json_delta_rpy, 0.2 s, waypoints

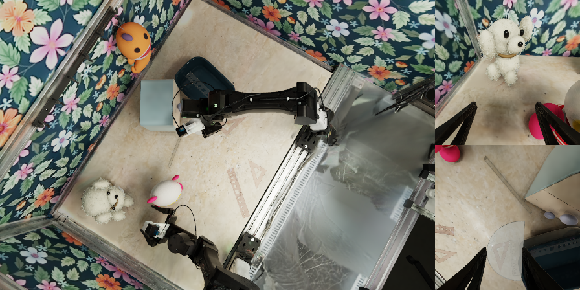R 388 -59 132, 12 23 -97, 85 -53 -2, 55. L 385 342 101, 95 13 -29, 12 -99 -3, 92. Camera 255 56 1088, 5 -9 -99, -86 -51 0

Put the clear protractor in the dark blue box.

{"right": {"position": {"x": 14.2, "y": -24.2, "z": 8.0}, "rotation": {"roll": 0.1, "pitch": -1.8, "yaw": -15.8}, "grip": 0.54}, "left": {"position": {"x": 0.0, "y": 0.0, "z": 0.2}}}
